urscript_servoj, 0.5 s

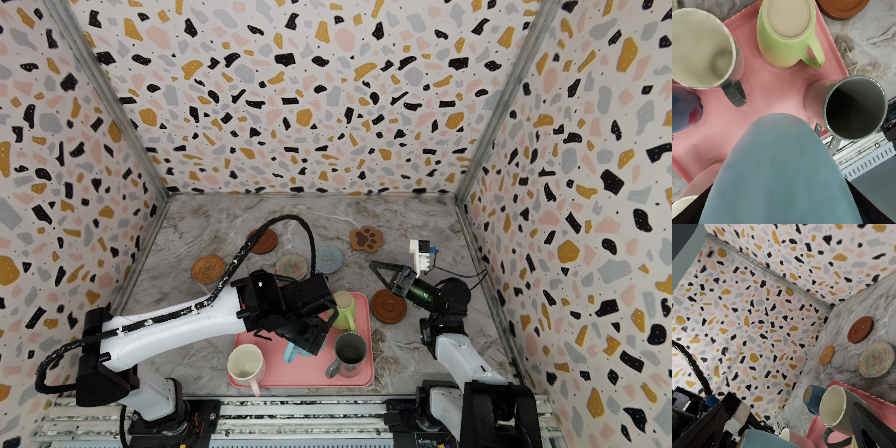R joints -3 62 17 58 -61 72, 267 -172 251, 52 85 11, 47 -18 -86, 91. L joints -70 92 89 -72 -6 -39, 133 -7 196, 19 -20 -96, -50 -86 9, 79. Camera -137 -56 886, 65 -2 -76, -1 -100 2
servoj([-0.0496, 1.0855, 0.2891, 1.0100, -1.0686, 1.2622]) # right
rq_move(5) # right
servoj([-1.2185, 1.6126, 1.5609, -1.2629, -0.0977, -0.6887]) # left
rq_move(36) # left

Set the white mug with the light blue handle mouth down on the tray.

servoj([-0.0496, 1.0856, 0.2889, 1.0100, -1.0722, 1.2622]) # right
rq_move(1) # right
servoj([-1.2211, 1.6218, 1.5566, -1.3486, -0.1210, -0.6861]) # left
rq_move(148) # left
